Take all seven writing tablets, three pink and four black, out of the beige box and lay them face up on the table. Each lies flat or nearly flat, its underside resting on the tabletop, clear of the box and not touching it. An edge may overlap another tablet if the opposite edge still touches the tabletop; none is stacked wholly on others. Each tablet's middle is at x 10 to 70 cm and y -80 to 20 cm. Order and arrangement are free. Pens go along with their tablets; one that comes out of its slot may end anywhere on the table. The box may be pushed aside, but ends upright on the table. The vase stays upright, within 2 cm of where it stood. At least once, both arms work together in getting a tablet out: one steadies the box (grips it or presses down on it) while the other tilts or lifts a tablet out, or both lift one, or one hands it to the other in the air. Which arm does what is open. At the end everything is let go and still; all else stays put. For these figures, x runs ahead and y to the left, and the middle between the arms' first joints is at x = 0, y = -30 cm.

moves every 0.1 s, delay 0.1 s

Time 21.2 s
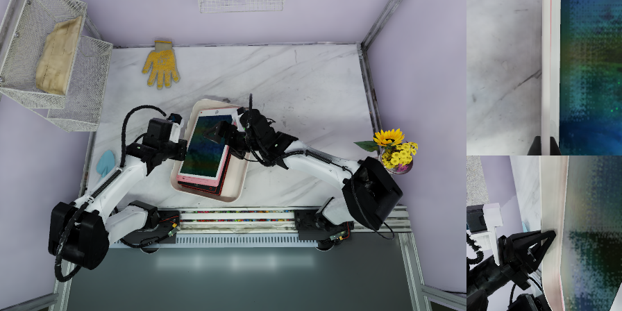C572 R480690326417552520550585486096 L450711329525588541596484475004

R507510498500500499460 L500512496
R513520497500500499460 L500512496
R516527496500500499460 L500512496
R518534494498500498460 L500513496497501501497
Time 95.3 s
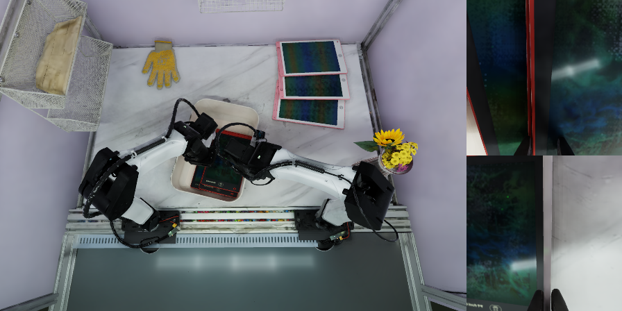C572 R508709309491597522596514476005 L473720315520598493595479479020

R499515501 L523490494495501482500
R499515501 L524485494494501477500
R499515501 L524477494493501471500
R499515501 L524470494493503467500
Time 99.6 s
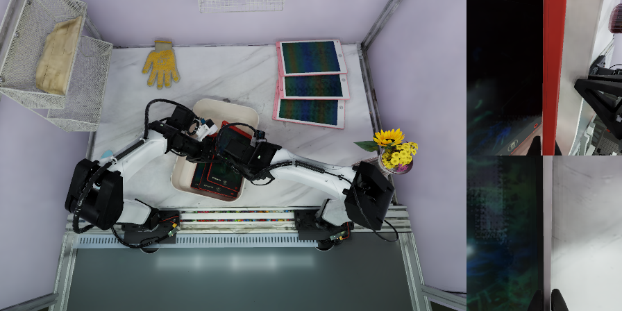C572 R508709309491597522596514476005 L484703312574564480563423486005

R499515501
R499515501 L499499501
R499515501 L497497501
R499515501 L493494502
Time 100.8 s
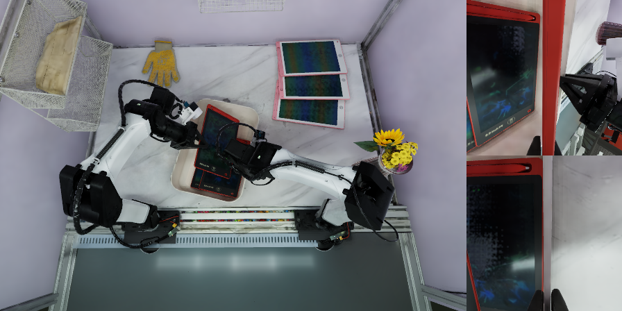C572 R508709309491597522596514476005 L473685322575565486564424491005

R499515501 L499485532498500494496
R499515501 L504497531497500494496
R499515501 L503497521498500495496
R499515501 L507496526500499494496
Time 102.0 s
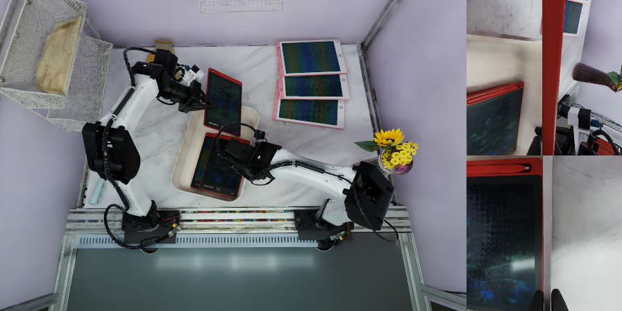C572 R508709309491597522596514476005 L480683355582557493558418501005

R499515501 L520502532503498492496
R499515501 L524503539503498492496
R499515501 L520502531503499493496
R499515501 L520504531503499493496
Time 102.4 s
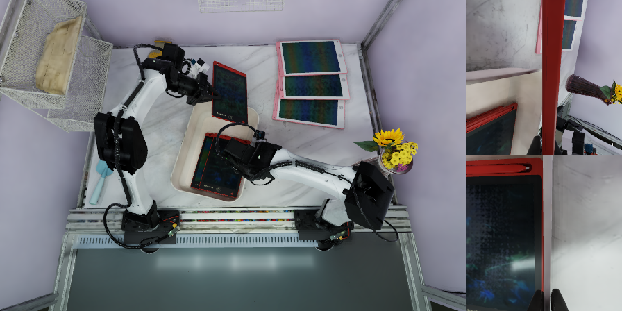C572 R508709309491597522596514476005 L486687366584554496554416505005

R499515501 L520506532503499492496
R499515501 L523508538504498492496
R499515501 L519507530504499493496
R499515501 L518510529504499494496
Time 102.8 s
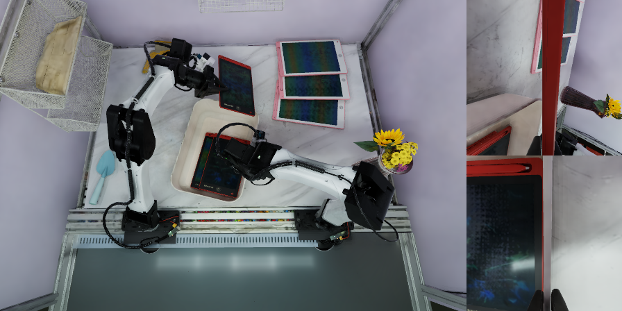C572 R508709309491597522596514476005 L490690375586551499551414508005

R499515501 L519511531505499493496
R499515501 L521515537506499493496
R499515501 L517513528506500494496
R499515501 L516516526505500495496
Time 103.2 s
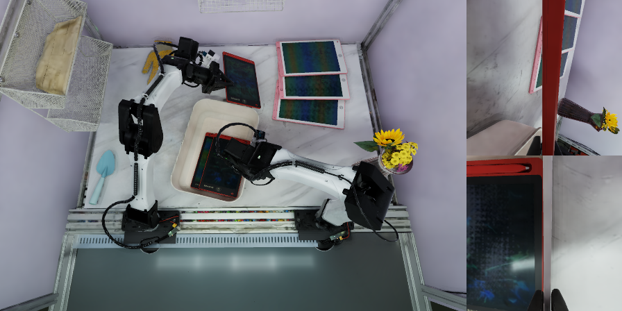C572 R508709309491597522596514476005 L495696384588548502548413511005

R499515501 L516517527506499495496
R499515501 L518520533508499494496
R499515501 L514517525507499495496
R499515501 L512519521507500496496
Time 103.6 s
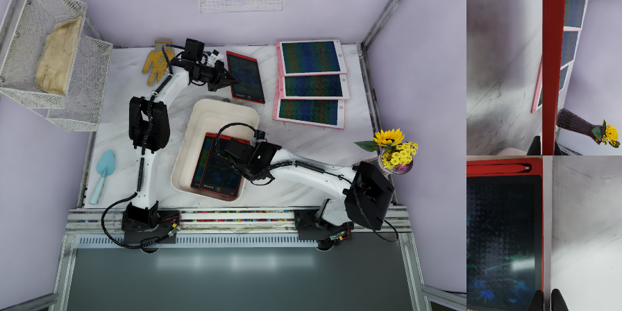C572 R508709309491597522596514476005 L499704391589546505545411513005

R499515501 L510516518507500496496
R499515501 L510515519508500496496
R499515501 L509514516508500497496
R499515501 L507513511508501497496
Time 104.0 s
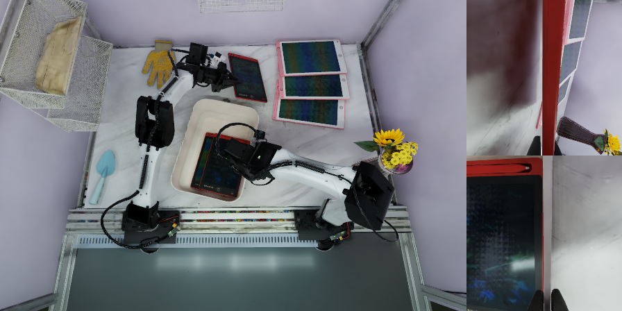C572 R508709309491597522596514476005 L502710396590544507542410514005

R499515501 L505513507506501498496
R499515501 L503515505505501499496
R499515501 L502516503505502500496
R499515501 L501516501504502500496
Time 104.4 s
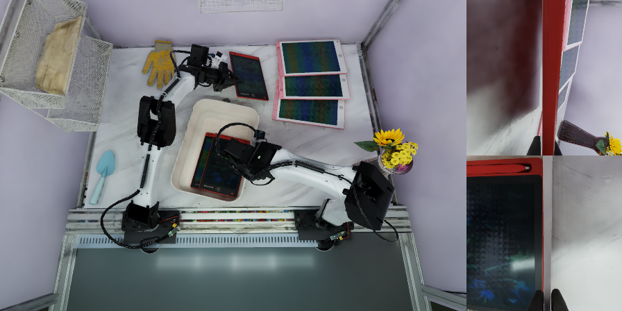C572 R508709309491597522596514476005 L503712398590542509540409511005

R499515501 L501518500504502500496
R499515501 L501520500503502500496
R499515501 L500522499503502501496
R499515501 L500521498
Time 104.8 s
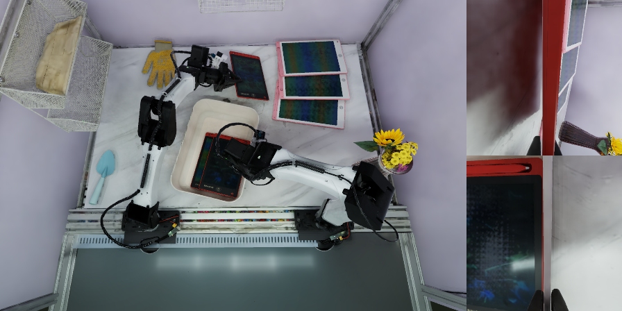C572 R508709309491597522596514476005 L503713398591540510540409509005

R499515501 L499520498
R499515501 L500520497
R499515501 L499520497
R499515501 L499519497
R499515501 L499519497
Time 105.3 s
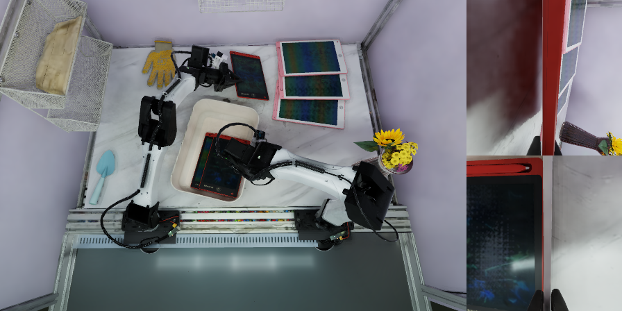C572 R508709309491597522596514476005 L503713399591540510540409508005

R499515501 L499518497
R499515501 L499516496
R499515501 L499513496497500502496
R499515501 L498512497497499502496
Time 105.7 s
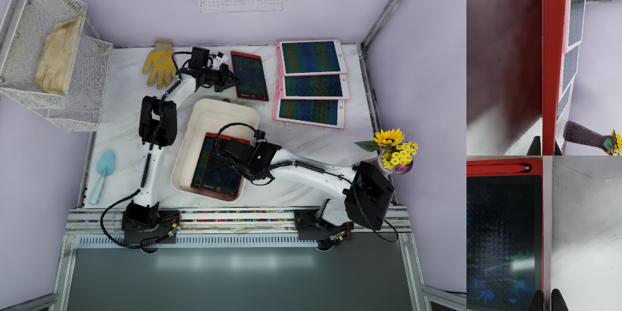C572 R508709309491597522596514476005 L503714399592539510539408505005

R499515501 L498512498497499502496
R499515501 L498512498497499503496
R499515501 L498511499497498503496
R499515501 L498510499497498503496
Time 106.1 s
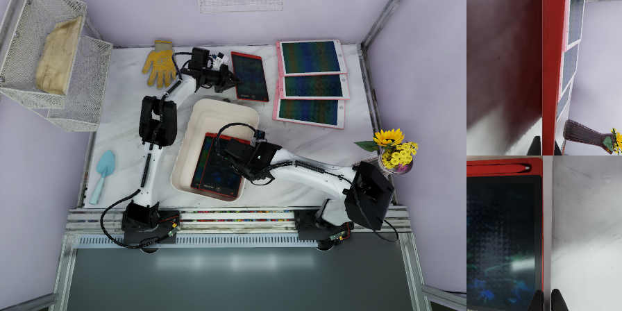C572 R508709309491597522596514476005 L504715398592538509538408504005

R499515501 L498509499497499502496
R499515501 L498509498497499502496
R499515501 L497513499497499506516
R499515501 L495517498496499510516
R499515501 L492517499497499514512
R499515501 L494495503503501512500
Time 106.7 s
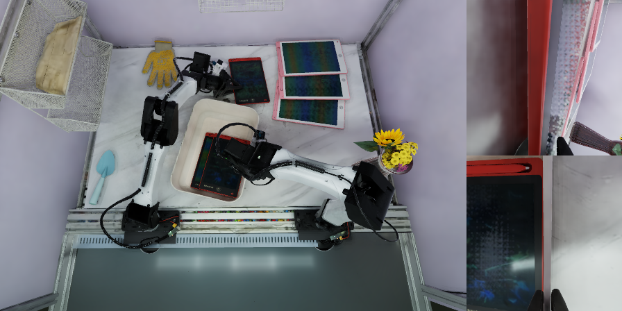C572 R508709309491597522596514476005 L502723396588546507545412511019

R499515501 L488501503503500515500
R499515501 L482506502501500515500
R499515501 L475505501501500513500
R499515501 L468504500500499510500
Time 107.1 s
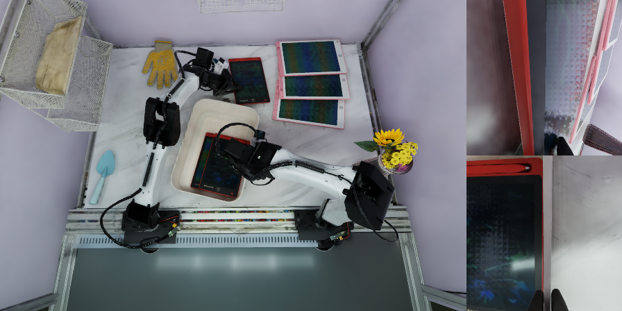C572 R508709309491597522596514476005 L502723396582557506556418508019

R499515501 L466488500499498510500
R499515501 L464473501497497513500
R499515501 L462459486498497516500
R499515501 L467446473501499515500
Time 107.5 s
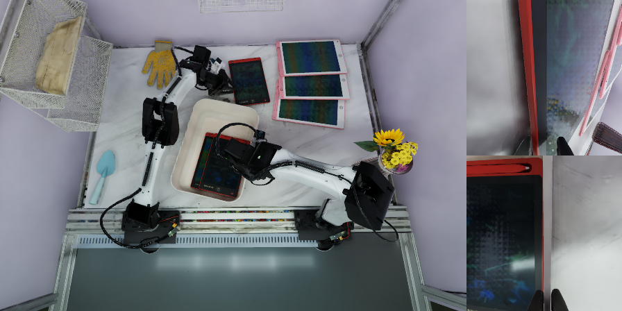C572 R508709309491597522596514476005 L493723394574568503567426511019

R499515501 L476434457505503513500
R499515501 L486434474509503508500
R499515501 L494423478515505505500
R499515501 L500425475514506503500
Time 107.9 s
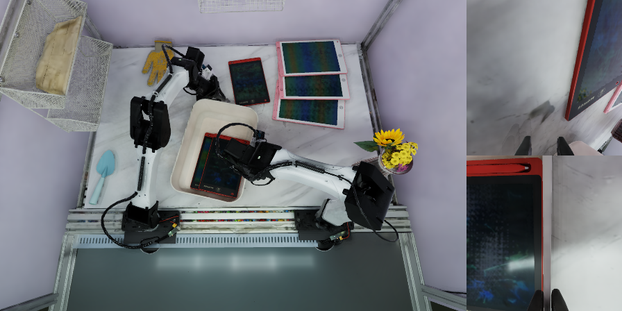C572 R508709309491597522596514478005 L484719382561579498579440513019

R500515501499502498496 L504433475510505501500
R502515503499504498496 L508432467507506499500
R505515505499507498496 L511434458504507499500
R505514506499507498496 L511441460502505498500
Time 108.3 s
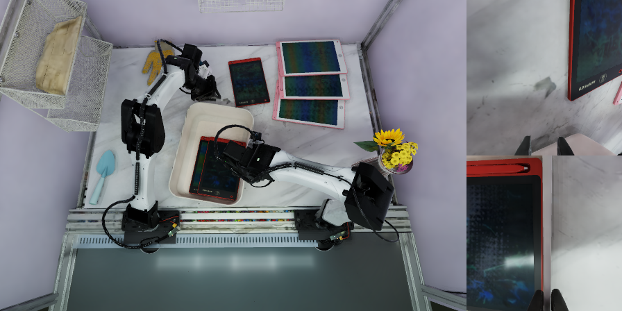C572 R506709307489597522597515483005 L480711376553585503585447503019

R505514506500508498496 L511450468501504497500
R505514506500508498496 L504461468501504499500
R505514507500508498496 L497465460500504502500
R505514506500508498496 L494462447500505505500
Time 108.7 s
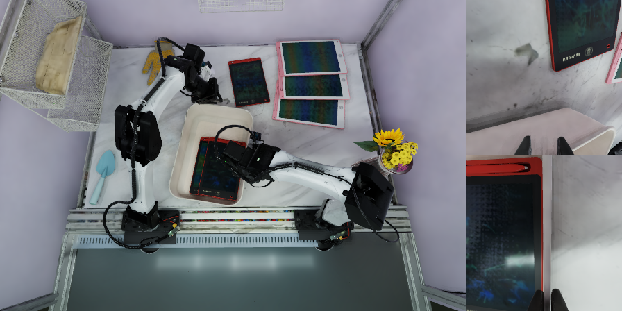C572 R506709307489597521598515484005 L482705370551586504586449499019

R505514507500508498496 L495464448497505505500
R506515507500509498496 L495469441494506506500
R506515507500509497496 L496467457502505504500
R506515507500509497496 L494460464508505503500
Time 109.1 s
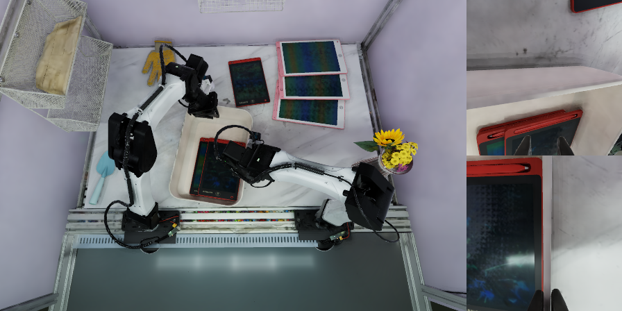C572 R506709307489597521598515484005 L479704352539592491592461498019

R506515507500509498496 L498455478512504499500
R506515507500509498496 L500457481514504499500
R506515507500509497496 L498464477513505500500
R506515507500509497496 L496468469511505501500
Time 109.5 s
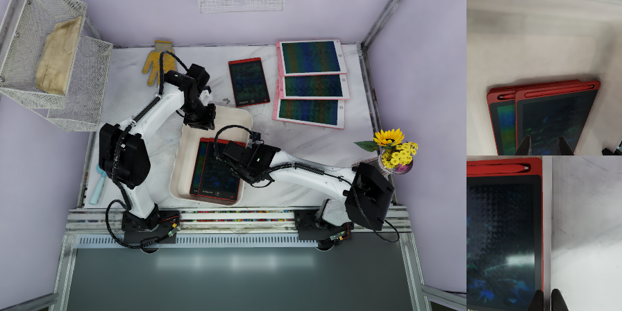C572 R506709307489597521598515484005 L475701340529595488595470493019

R506515507500509498496 L499467479511504499500
R506515507500509498496 L499472481512504498500
R506515507500509497496 L498480480512504499500
R506515507500509497496 L497486472511505500500
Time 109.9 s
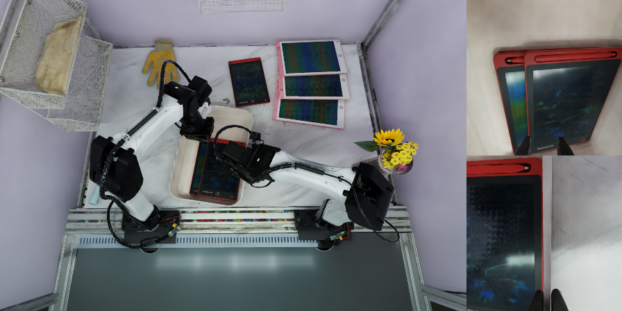C572 R506709307489597521598515484005 L471701328519597486597479486019

R506515507500509497496 L502482485512503497500
R506515507500509498496 L505490494512501495500
R506515507500509498496 L506499499512500494500
R506515507500509497496 L506505498511500494500
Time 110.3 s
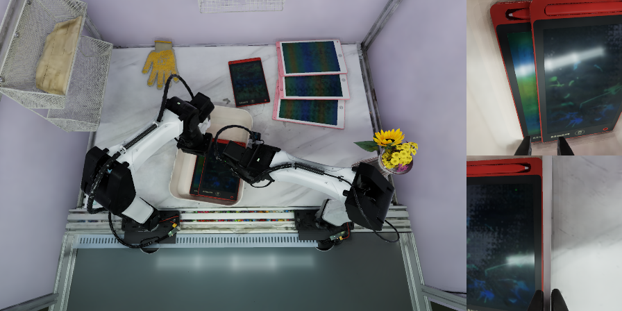C572 R506709307489597521598515484005 L467706316509598483597487479019

R506515507500509497496 L510502502511500493500
R506515507500509497496 L515492511513499490500
R506515507500509498496 L517490516513497488500
R506515507500509498496 L518490518513497488500
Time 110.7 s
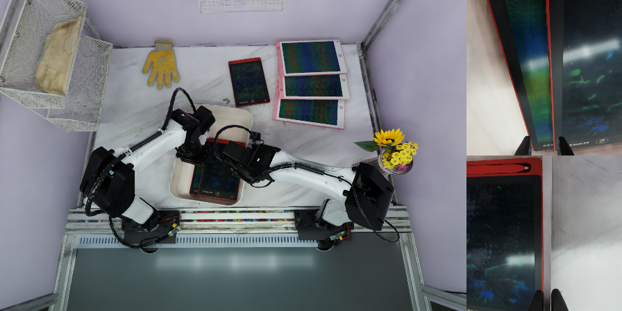C572 R506709307489597521598515484005 L465712312504598482597491476019

R506515507500509497496 L518491518512497488500
R506515507500509497496 L518490518512497488500
R506515507500509498496 L518489518511497488500
R506515507500509498496 L518490517511497488500
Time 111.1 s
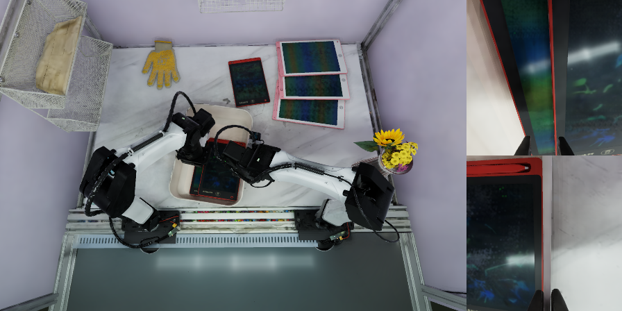C572 R506709307489597521598515484005 L465716312505599484597491476019

R506515507500509497496 L518490518511497489500
R506515507500509497496 L517491517510497489500
R506515507500509497496 L518488518510497489500
R506515507500509498496 L518486517509497489500
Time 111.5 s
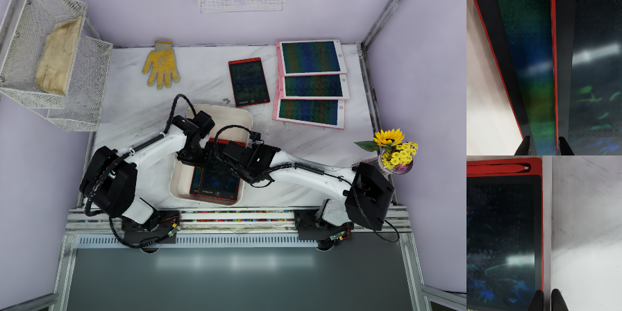C572 R506709307489597521598515484005 L465718312506599485597491476019

R506515507500509498496 L518484517509497489500
R506515507500509497496 L517484516509497489500
R506515507500509497496 L517484516509497490500
R506515507500509497496 L517484516508497490500
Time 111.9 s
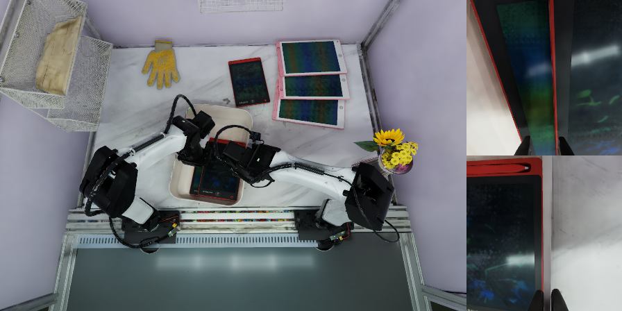C572 R506709307489597521598515484005 L465718313506599486596490476019

R506515507500509498496 L515484514508497491500
R506515507500509498496 L512485512507497492500
R506515507500509498496 L510488509505498494500
R506515507500509497496 L506493506502499496500
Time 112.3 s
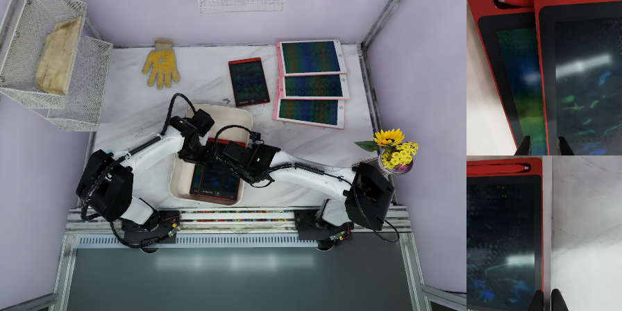C572 R506709307489597521598515484005 L468715316513599493596486477019

R506515507500509497496 L503497502
R506515507500509497496 L501500500
R506515507500509498496
R506515507500509498496
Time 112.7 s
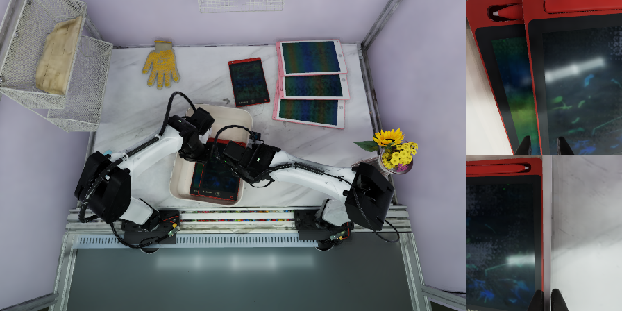C572 R506709307489597521598515484005 L469714316515599493596484477019

R506515507500509497496
R506515507500509497496
R506515507500509498496
R506515507500509497496
R506515507500509497496
R506515507500509498496
R506515507500509497496 L497505491500498501500
R506515507500509497496 L494509481500495502500
R506515507500509498496 L491513473500493502500
R506515507500509498496 L489512469501491503500
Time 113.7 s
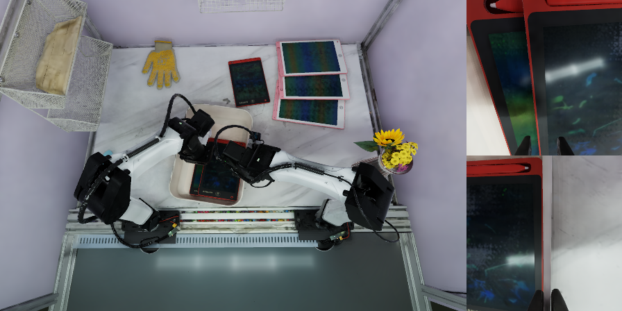C572 R506709307489597521598515484005 L469716313515599493597484479019

R506515507500509497496 L492510481502493501500
R506515507500509497496 L496511492503494501500
R506515507500509498496 L497514500502496501500
R506515507500509497496 L497516501502498501500
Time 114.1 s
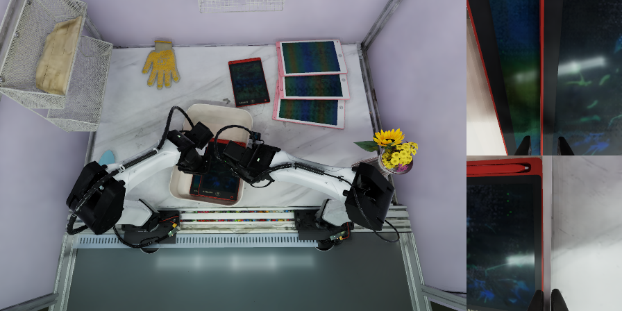C572 R506709307489597521598515484005 L467719307515599493598485485019

R506515507500509497496 L496515499
R506515507500509497496 L495515498
R506515507500509497496 L495511498
R506515507500509498496 L495509498
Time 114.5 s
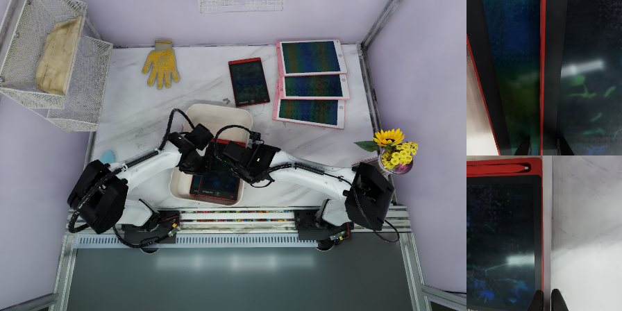C572 R506709307488597521598515484005 L467721307516599494598484485019

R506515507500509497496 L494509497
R506515507500509497496 L494509497
R506515507500509497496 L493508496
R506515507500509497496 L493508496
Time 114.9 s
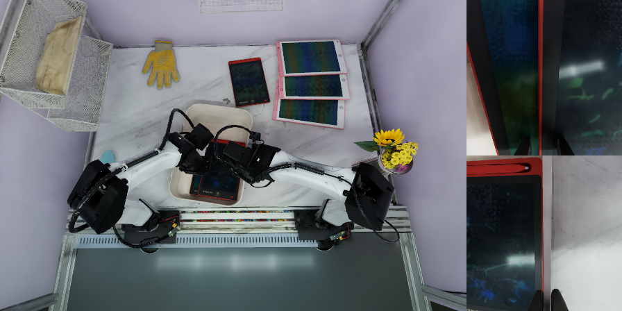C572 R506709307488597521598515484005 L468721308516599495597483485019

R506515507500509497496 L494508496
R506515507500509497496 L494508496
R506515507500509497496 L500507495499499501500
R506515507500509497496 L505507495499499499500
R506515507500509497496 L510505494499499496500
R506515507500509497496 L513504494498500494500
R506515507500509497496 L514502493497500492500
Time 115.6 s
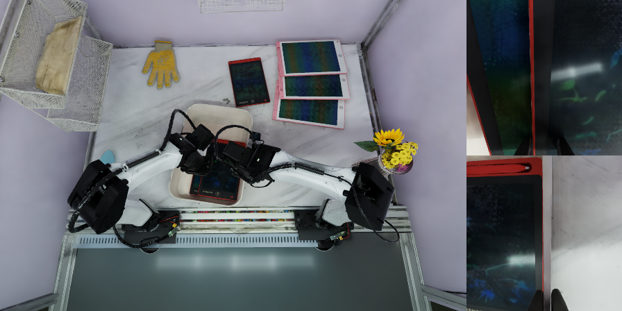C572 R506709307488597521598515484005 L469721308517598496597483486019

R506515507500509497496 L519500492497500489500
R506515507500509497496 L522498491496500486500
R506515507500509497496 L525495490495500484500
R506515507500509497496 L526490490494501479500
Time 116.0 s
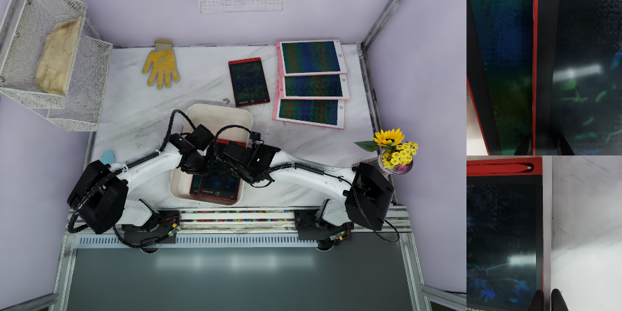C572 R506709307488597521598515484005 L469722308518598497597482487020

R506515507500509497496 L528484490494501474500
R506515507500509497496 L528477490493502468500
R506515507500509497496 L528470490494504464500
R506515507500509497496 L527463490494505461500
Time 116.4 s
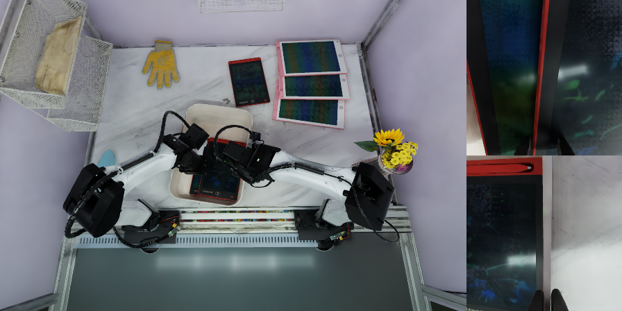C572 R506709307488597521598515484005 L469721308528596496595471492020

R506515507500509497496 L526458490495507460500
R506515507500509497496 L527457490495508460500
R506515507500509497496 L528456490496508460500
R506515507500509497496 L532461489497508464500
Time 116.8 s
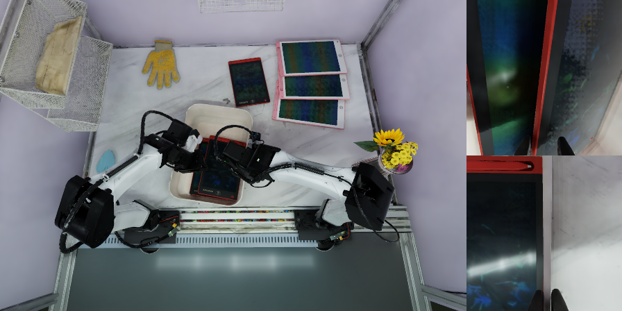C572 R506709307488597521598515484005 L470713308553584492584446497020

R506515507500509497496 L536463488498508467500
R506515507500509497496 L535470488500508473500
R506515507500509497496 L527479491500506481500
R506515507500509497496 L521485493500504487500
